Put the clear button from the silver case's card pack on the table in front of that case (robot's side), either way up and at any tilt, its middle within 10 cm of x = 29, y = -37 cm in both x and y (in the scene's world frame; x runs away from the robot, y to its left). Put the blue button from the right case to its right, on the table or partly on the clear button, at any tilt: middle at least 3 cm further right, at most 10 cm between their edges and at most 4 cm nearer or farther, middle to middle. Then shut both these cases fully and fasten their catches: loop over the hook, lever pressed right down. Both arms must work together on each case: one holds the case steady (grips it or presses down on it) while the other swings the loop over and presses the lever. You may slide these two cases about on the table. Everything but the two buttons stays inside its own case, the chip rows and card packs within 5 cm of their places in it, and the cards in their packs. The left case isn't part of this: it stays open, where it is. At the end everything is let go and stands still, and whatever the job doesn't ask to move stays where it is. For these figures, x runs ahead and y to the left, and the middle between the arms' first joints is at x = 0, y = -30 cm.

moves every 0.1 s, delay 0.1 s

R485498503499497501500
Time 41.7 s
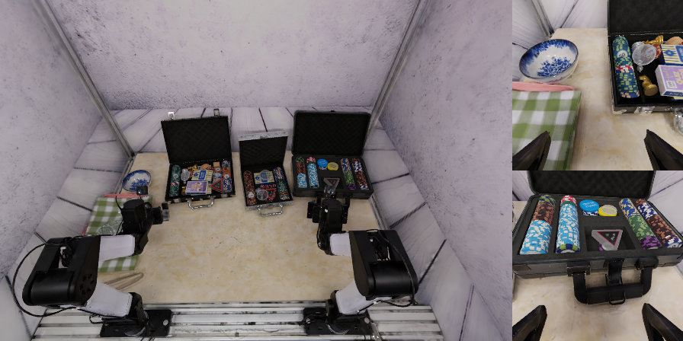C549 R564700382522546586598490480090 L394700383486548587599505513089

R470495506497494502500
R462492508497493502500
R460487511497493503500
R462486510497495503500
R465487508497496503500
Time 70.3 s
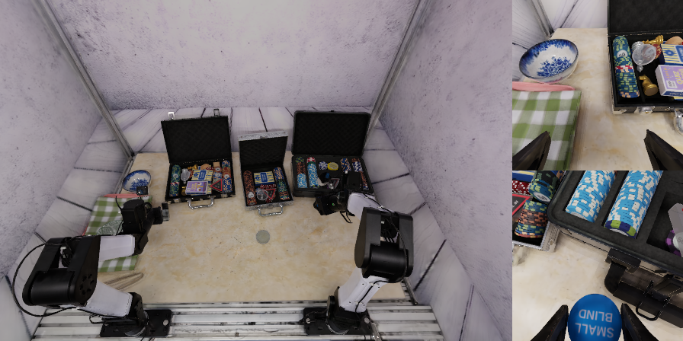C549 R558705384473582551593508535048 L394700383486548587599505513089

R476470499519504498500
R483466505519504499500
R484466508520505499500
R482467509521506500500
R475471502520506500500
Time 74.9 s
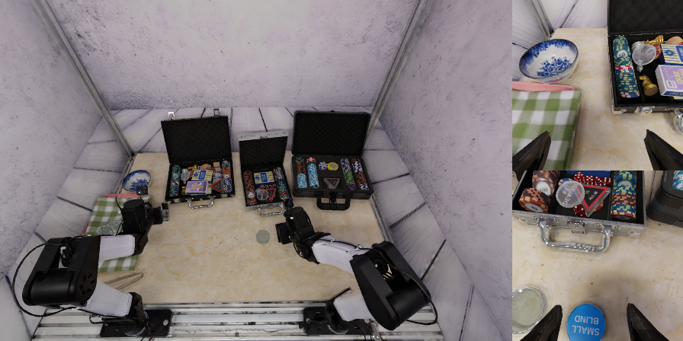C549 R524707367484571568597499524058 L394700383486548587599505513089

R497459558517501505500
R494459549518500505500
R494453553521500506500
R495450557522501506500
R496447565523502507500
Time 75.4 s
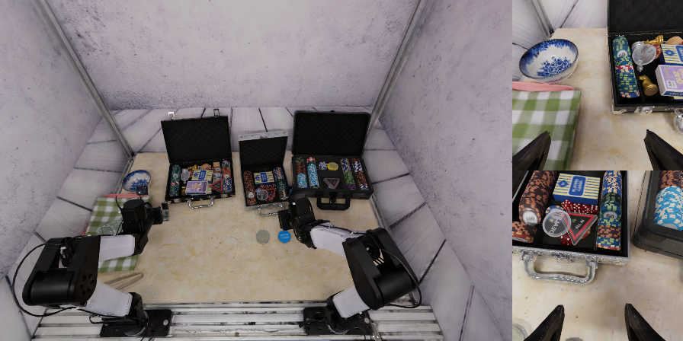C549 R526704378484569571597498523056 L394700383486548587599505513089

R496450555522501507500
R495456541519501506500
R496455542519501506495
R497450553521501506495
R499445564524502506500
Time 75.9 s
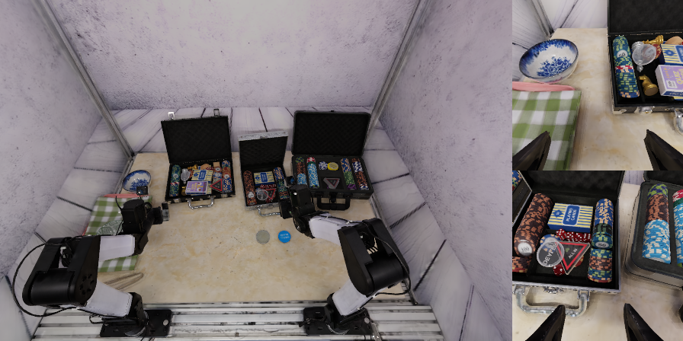C549 R526700389484563576598498522051 L394700383486548587599505513089

R499449553522502506500
R497454538519501505500
R498453540519501505495
R499448551522501505495
R501443562524502506493
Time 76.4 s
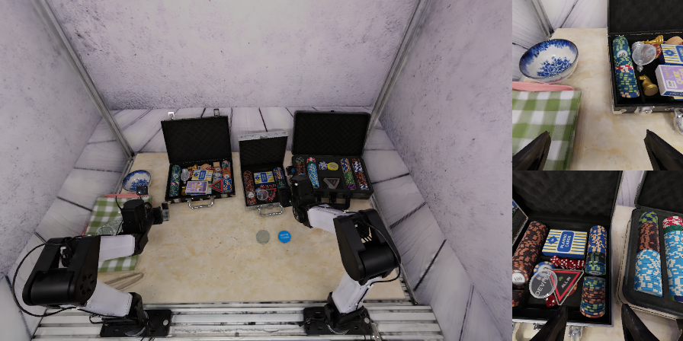C549 R527695400485556581598498520047 L394700383486548587599505513089

R501449550522502505495
R500454536519501505500
R500452538520501505500
R501448549522501505500
R503443557524502505500
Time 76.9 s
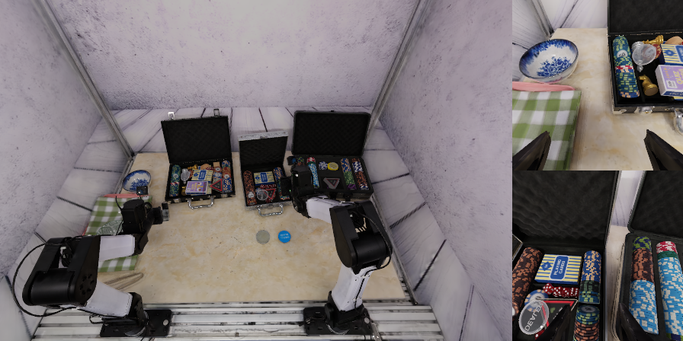C549 R527690411485549586598499518042 L394700383486548587599505513089

R503446548522502505500
R502448542521502504500
R501450538520501504500
R502452537520501504500
R503454534519501504500
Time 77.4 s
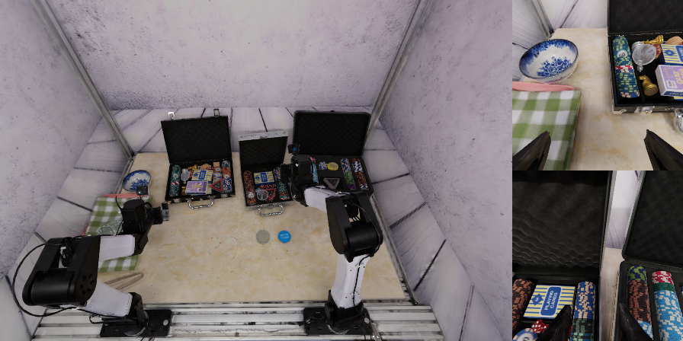C549 R528685422485541590599499517042 L394700383486548587599505513089

R504455530518502504500
R502456528518501504500
R502456527518501504500
R503457526517501504500
R503457526517501504500
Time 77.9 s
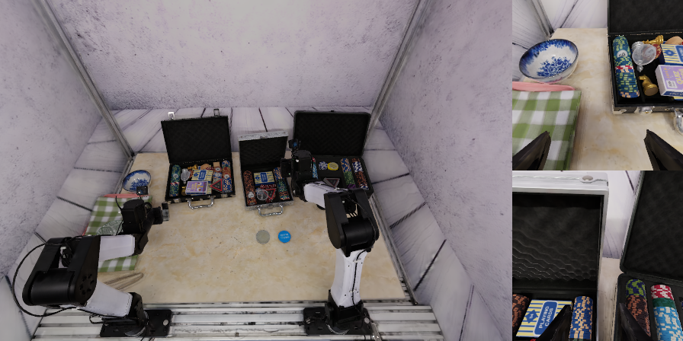C549 R528683427485538591599499516042 L394700383486548587599505513089

R503457525517502503500
R502459522516501503500
R502461519516501503500
R503462517515501503500
R503462516515501503500
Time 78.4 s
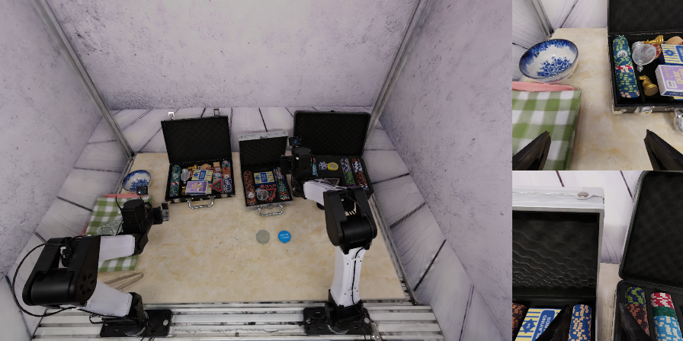C549 R528681429485536592599499516042 L394700383486548587599505513089

R503462516515501503500
R502463516515501503500
R502465514514501503500
R501472510512501502500
R500481506509500502500
R500488504506500501500
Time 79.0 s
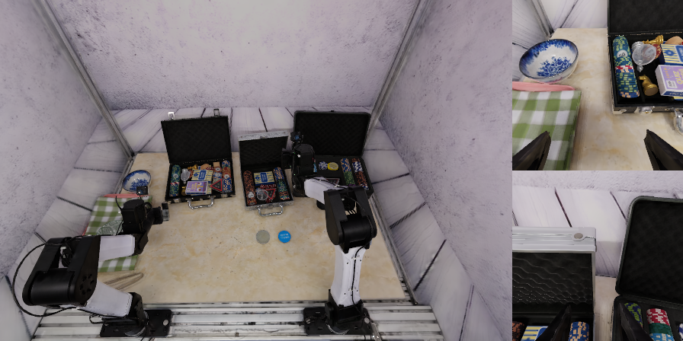C549 R529674433486526595599500515042 L394700383486548587599505513089

R500493502503500501500
R500497501
hold
hold
hold
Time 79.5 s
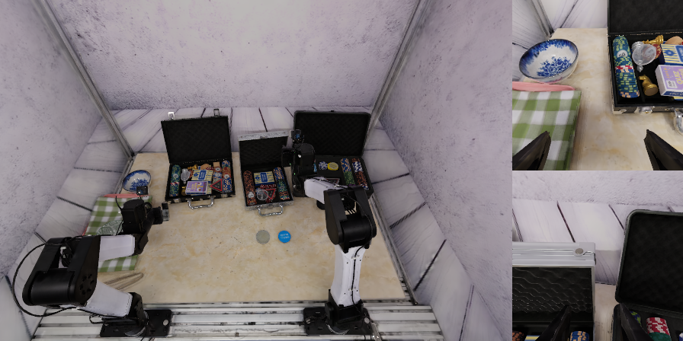C549 R529672434485523596599500515042 L394700383486548587599505513089

hold
R498501506
R497500513
R497500517
R497505515
R498508511496500499500
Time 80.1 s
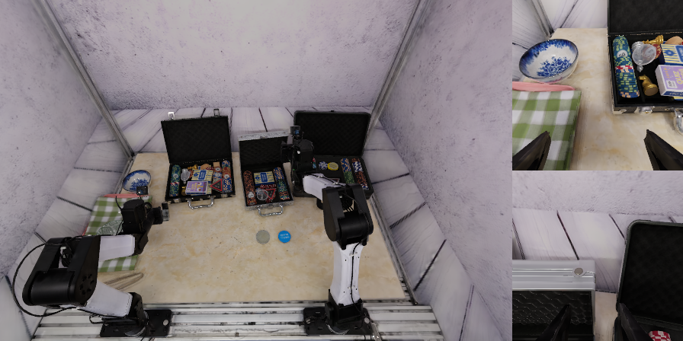C549 R528669439485520597599500515042 L394700383486548587599505513089

R499510505496500499500
R499510504496500499500
R498510505496500499500
R498508507496500499500
R498508507496500499500
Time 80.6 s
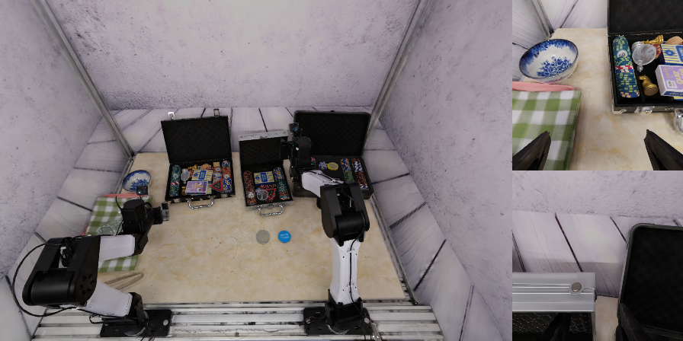C549 R528669442485520597599500515042 L394700383486548587599505513089

R498509505496500499500
R499509503496500499500
R499511500496500499500
R500510499496500499495
R500509499496500500495
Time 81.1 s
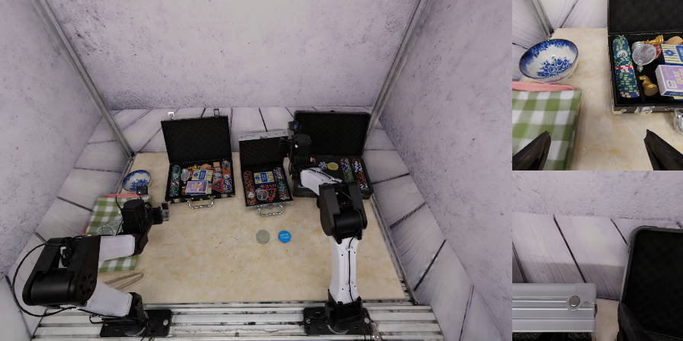C549 R527669444485520597599500515040 L394700383486548587599505513089

R499509499496500500494
R499509499496500499494
R500508499497500499494
R499506499498500500494
R500503499499500500494
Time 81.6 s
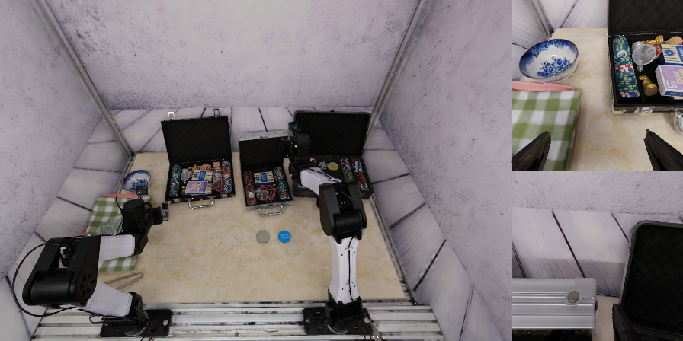C549 R527671444485523596599500515030 L394700383486548587599505513089

R500501499500500500494
R499501499500500500494
R499500499500500500494
R500500500500500500494
R500500500500500500494
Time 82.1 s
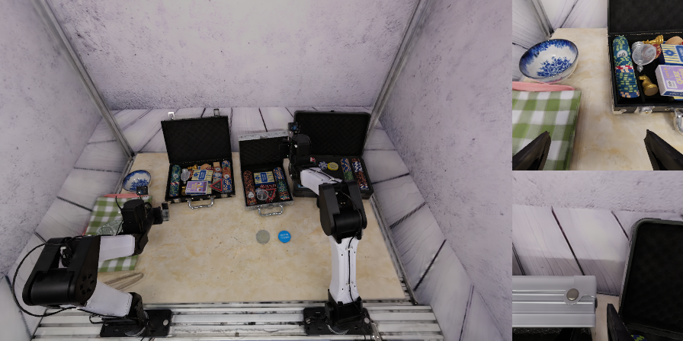C549 R527671444485524596599500515019 L394700383486548587599505513089

R500500500500500500494
R500500500500500500494
R500500500500500500494
R500500500500500500495
R500500500500500500495
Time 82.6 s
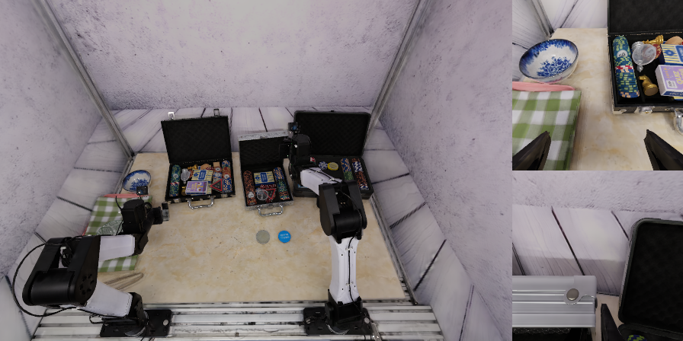C549 R527671444485524596599500515007 L394700383486548587599505513089

R500501500500500500495
hold
hold
hold
R500500500500500500507
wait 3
R502502487502500500500 L510492500
R504504473505500500500 L521484500
R505508462506500501500 L529476500
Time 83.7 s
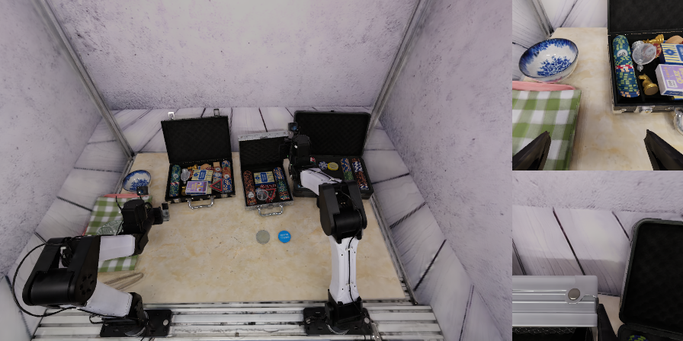C549 R527671442485520597599500516004 L397700382487549586599505512089

R506510457505500500500 L530469502
R506514458505501500500 L527473503500499500495
R506516459505501500500 L526481501498500500495
R507519461502501501514 L528487501496503500490
R507522463500501502505 L531489502496505500492
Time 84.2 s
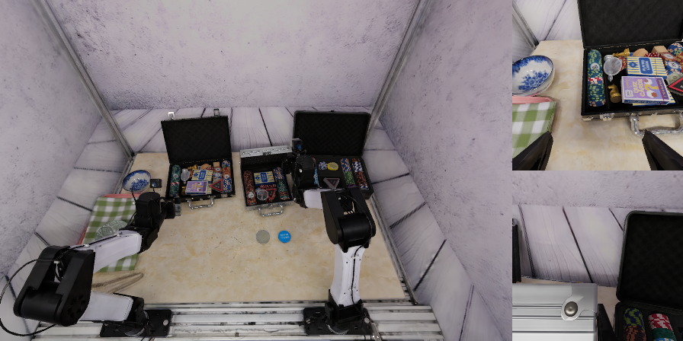C549 R530678426484513598599500516007 L412691384492548587600505506082

R506519465497501504516 L533490505497508500486
R504503467499502506512 L535492506497510500490
R503493470497503509510 L537496507496511500485
R503489471495504510500 L539500507495513500490
R500495471490504510500 L541501507495515500485
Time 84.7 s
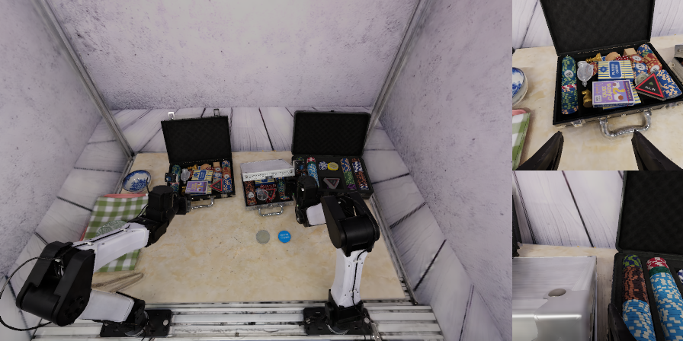C549 R532692412485527595599506514023 L426687387504550586600505493060

R499508469484505508500 L542501507495516500490
R497519469480504505500 L543500508495517500485
R496527468477504502500 L544500507495517500490
R496529471478503499500 L544500507495518500485
R496529472480502496500 L544501506495518501490
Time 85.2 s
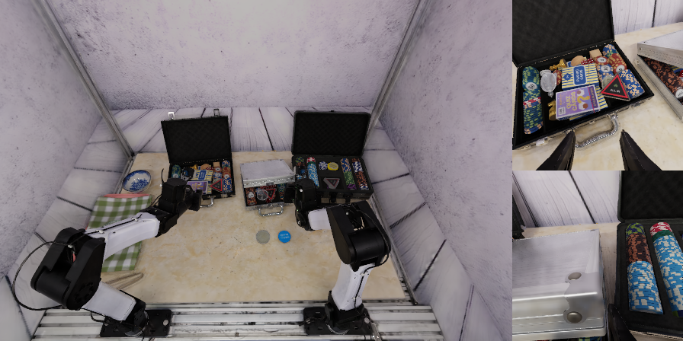C549 R530700402486548587599514509023 L441687390520554582596503474036

R498524477484500494500 L545501506496518501485
R499518481488498492500 L545501505496518501490
R501511486493496491500 L545501504495518500485
R501508489497495490500 L544500505495518500490
R501504491500495491500 L544502506495517500482
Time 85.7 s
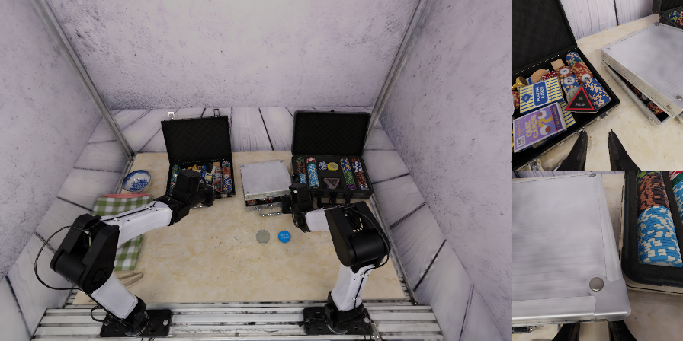C549 R529710394488564576599507510023 L457686394536557574589502455013

R502504490502495492500 L545505506495517501487
R502502487502497494500 L544510508495515502500
R502497487502498496500 L543512510494513502500
R495488480502499497500 L541516513494510503500
R488482471501500498500 L539518514494508503500
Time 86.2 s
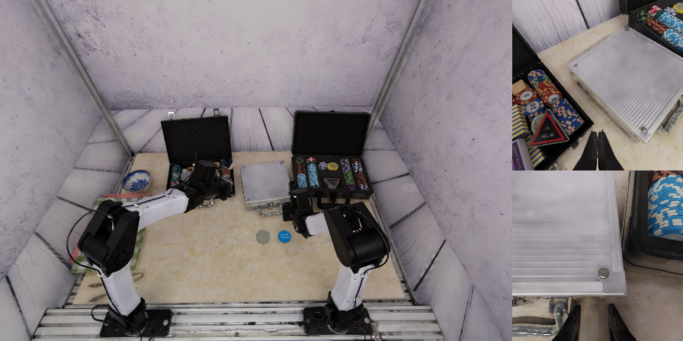C549 R530715388488568573599501515023 L474688400547560565581500441000

R478481466499500498500 L536520514495506503500
R473485466497502499500 L533521513495505504500
R483494474496503499500 L524517509495504503500
R482500479495505498509 L517520505495503503500
R478500484495505498509 L511524501495503504500
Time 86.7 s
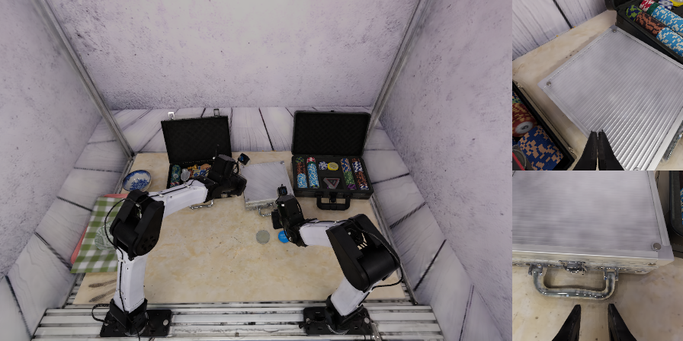C549 R517710378485569570598501519027 L485694406549564560578500437000

R482497490497506498505 L507522500496502503500
R488496503498505499500 L505525497495502504500
R501500513498506498500 L502525495495502504500
R507502512498505498500 L501526495496502504500
R507500507499504498500 L501529494495502504500
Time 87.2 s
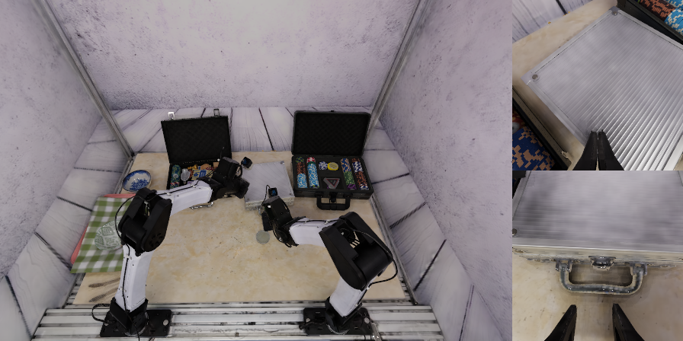C549 R510711378487572568598501518032 L486701406547568556577499437000

R506498502500503499500 L500530493495502504500
R505497502 L500530493495501504500
R505496502 L499530492495501504500
R504496502 L499530491495501504500
R504496502 L497533490494501505500
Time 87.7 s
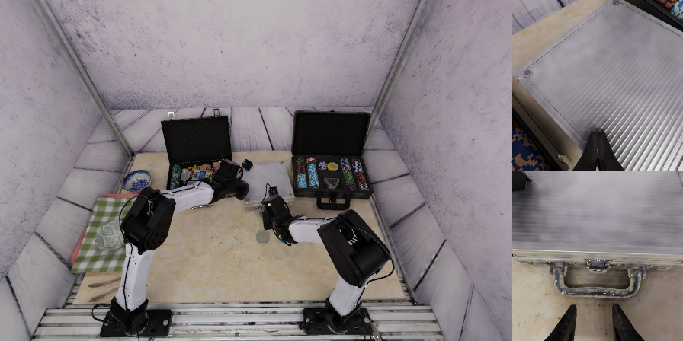C549 R511711378488573568599500517032 L487704407547568556577500436000

R503496502 L496536489493501505500
R502496502 L495539487492501506500
R501496501 L494542486492501506500
R500496501 L493545485491501507500
R499497501 L493546484490501508500
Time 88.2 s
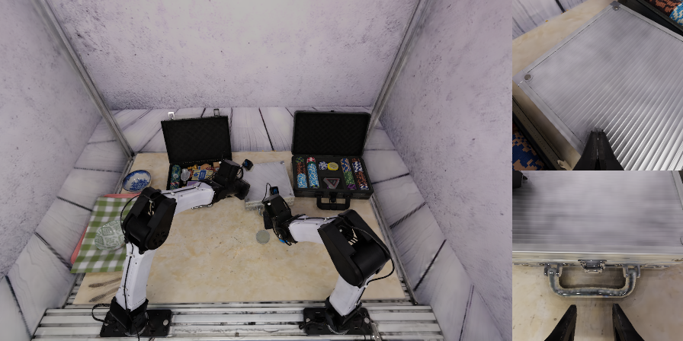C549 R512711378490573568599499515032 L487704408548566558577500436000

R499497501 L493546484489501508500
R499497501 L492546483489501508500
R499497501 L492546482489501508500
R499497500 L491546482488501509500
R499497500 L491546482488501509500
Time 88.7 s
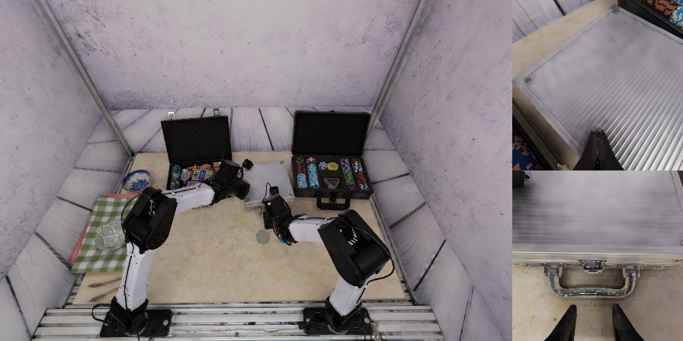C549 R512711378490573568599500515032 L488704408548565559577500436000

L491545481488501509500
L491545481488501509500
L490545481488501509500
L490545481488501509500
R498507507498500499506 L490545481487500509500
R497512514498500499506 L490545481487500508500
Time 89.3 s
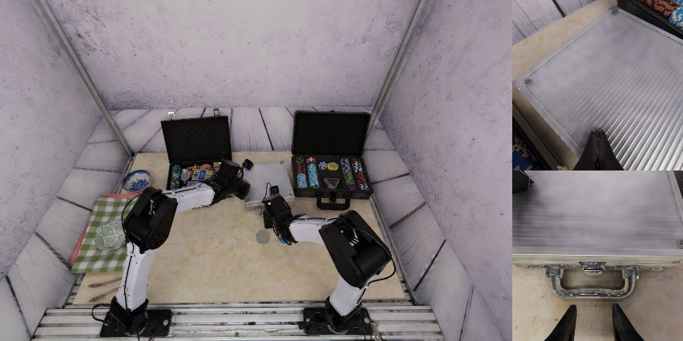C549 R512710378489572569599500515034 L488704408548565559577501436000

R497513514 L490545481487500508500
R499521510495499498500 L490545481487500508500
R499522507495499499500 L490545481487500508500
R497520509496498499500 L490545481487500509500
R497520507496498499500 L491545481487501509500
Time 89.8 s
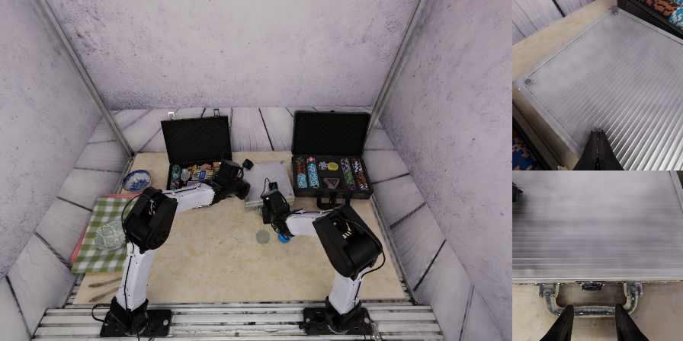C549 R511712384492573568599500513037 L488704408548565559577501436000

R497519505497497500500 L491545481487501508500
R496516505498497500500 L491545481488500508500
R496514505498497500500 L490545481487500508500
R495514506498497500500 L490545481487500508500
R495513506498497501500 L490546481487500509500
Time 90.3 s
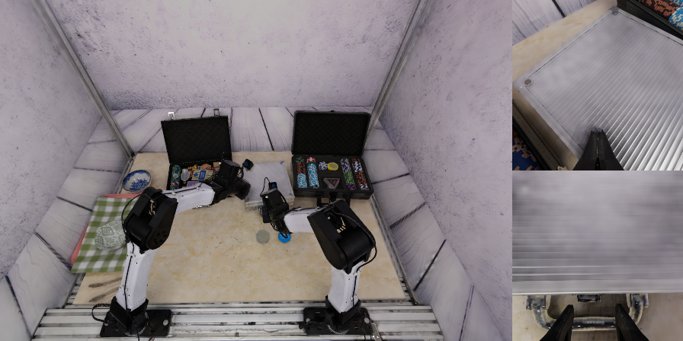C549 R511715386492574567599499513037 L488704409549565559577501436000

R496513504498497500500 L490545481487500509500
R497512502498497500500 L490545481487500509500
R496511501498497500500 L490545481487500508500
R496511500498497500500 L490545481487500508500
R497511500498497500500 L490545481487500508500
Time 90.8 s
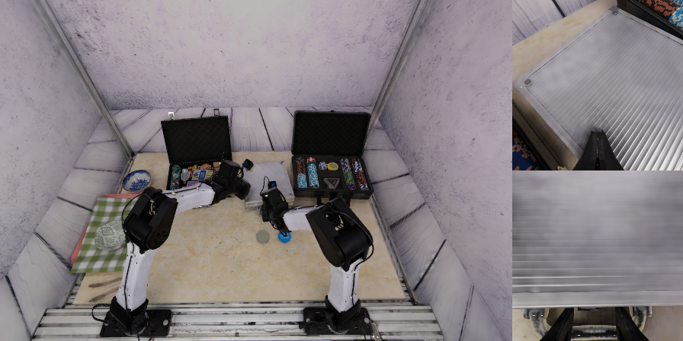C549 R511715388492574567599499513037 L488704409549565559577501436000

R497512499498497500500 L490546480487500509500
R498510499 L490545481487500509500
R498506500 L490545481487500509500
L490545481487500508500
L490545481487500508500
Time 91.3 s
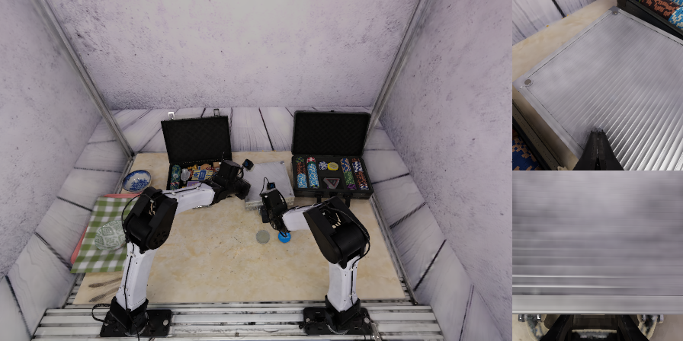C549 R510718387490575565599500515037 L488704409549565559577501436000

L490545480487500509500
L490545480487500509500
R501501499500501500495 L490545481487500509500
R501501499500501500495 L490545481487500508500
R501501499500501500495 L490545480487501508500
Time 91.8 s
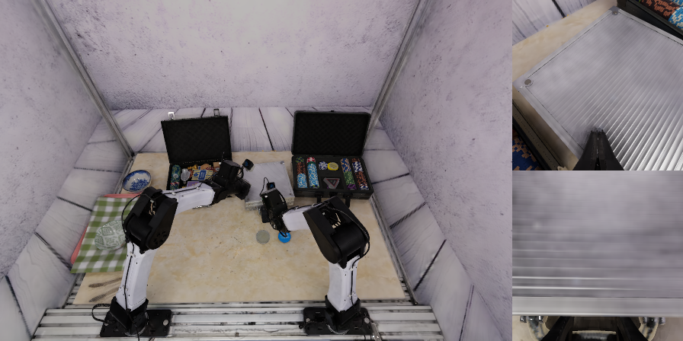C549 R510718388490575566599500516033 L488704409549565559577501436000

R501501499500501500495 L490545481487500508500
R501501499500500500495 L490545481487500509500
R501501499500500499495 L490545481487500509500
R501501499500500499495 L490545481487500509500
R501501498499500499495 L490545481487500508500
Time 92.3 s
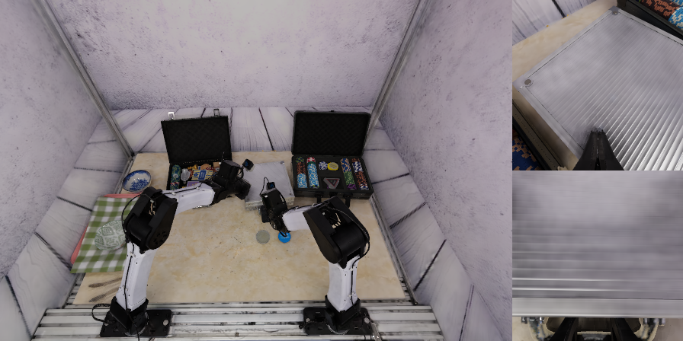C549 R510718388489574566599500516025 L488704409549565559577501436000

R501501498499500500495 L490545481487500508500
R501501498499501500495 L490545481487500508500
R501501498499500499495 L490545481487500509500
R501501499499500499495 L490545481487500509500
R502501499499500499508 L490545481487500509500
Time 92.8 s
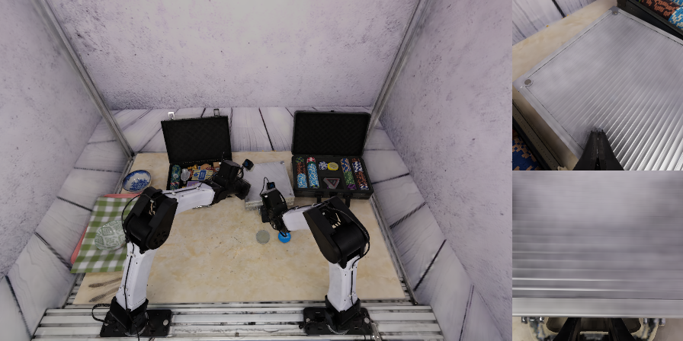C549 R510718388489574566599500516022 L488704409549565559577501436000

R501501498 L490545481487500508500
R501501499 L490545481487500508500
R501501499 L490545481487500508500
R501501499 L490545480487500509500
R501501499 L490546480487500509500
R501501499 L490545481487500509500
R501501499 L490545481487500508500
R501501499 L490545480487501508500
R501501499 L490545480487500509500
R501501499 L490545481487500509500
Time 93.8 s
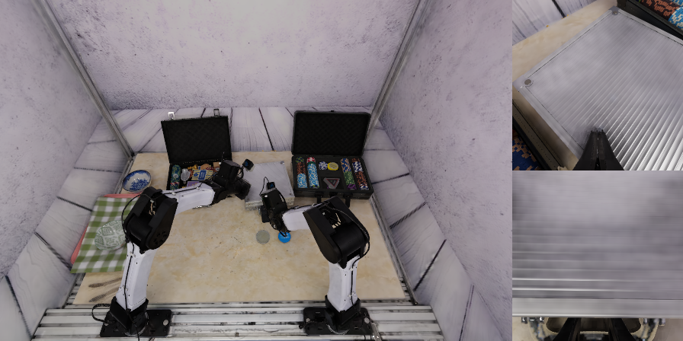C549 R510718388489575566599500516022 L488704409549565559577501436000

R501501499 L490545481487500509500
L490545480487501508500
R501501499 L490545480487500508500
R501501499 L490545481487500509500
L490546480487500509500
L490545480487500509500
L490545481487500508500
R501501499 L490545480487500508500
L490545480487500508500
L490545481487500509500
L490545481487501509500
L490545481487501509500
L490545481487500508500
L490545481487500508500
R501500496 L490545481487500508500
R502499493498500500500 L490545481487500509500
R502499493 L490545480487500509500
R502498490493500499500 L490545480487500509500
R502496489489500498500 L490545481487500508500
R502495489484500498500 L490545480487501508500
R502496489480500497500 L490545480487500509500
R502496491479500498500 L490545480487500509500
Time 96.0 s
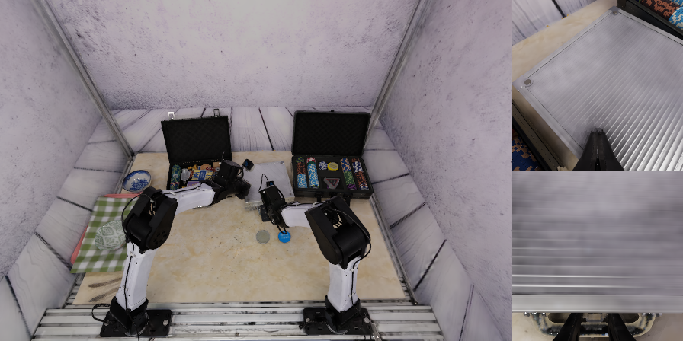C549 R510717386492583556599499515023 L488704409549565559577501436000

R502497493479500498500 L490545481487500509500
R501497494479500498500 L490546481487500508500
R501498495479500498500 L490545481487500508500
R501498496485501499500 L490545481487500509500
R501499496491501500500 L490545481487500509500
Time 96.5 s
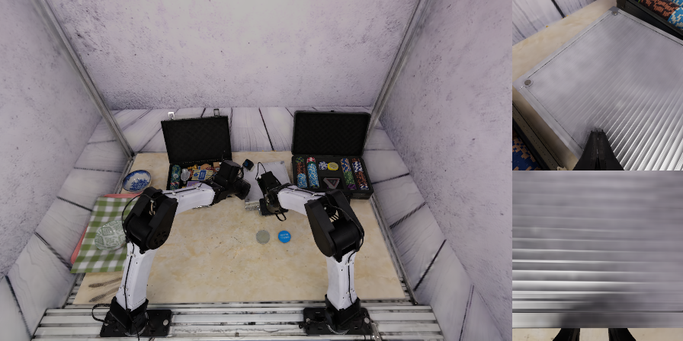C549 R510716385496594533599499516023 L488704408549565559577501436000

R500500497496501501500 L489545481487500509500
L490545481487500508500
L490545481487500508500
L490545481487500509500
L489545481487500509500
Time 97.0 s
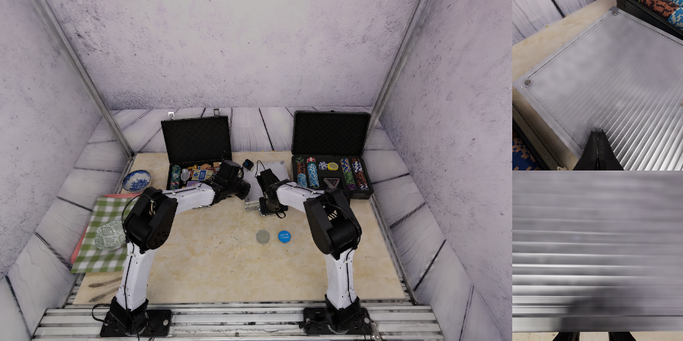C549 R510716385496595531599499516023 L488704408549565559577501436000

L489545481487500509500
L490545481487500508500
L490545481487500508500
L489545481487500509500
R500500500501500501514 L489546481487500509500
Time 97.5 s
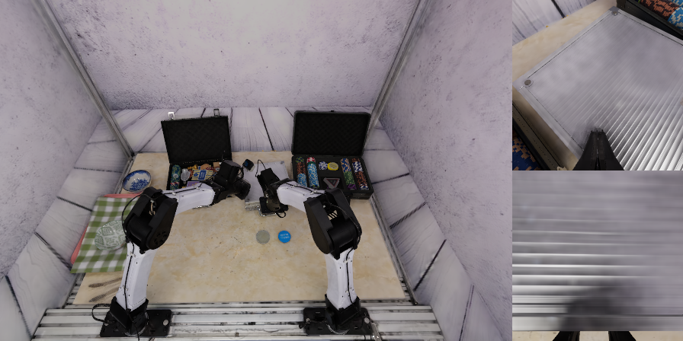C549 R510716385495595530599500515023 L488704408549565559577501436000

R500500501502500501513 L489545481487500509500
R499500502503499501507 L489545481487500509500
R496498506505499502500 L490545481487500509500
R494499508506499502500 L490545481487500509500
R494499509506499502500 L490545481487500508500
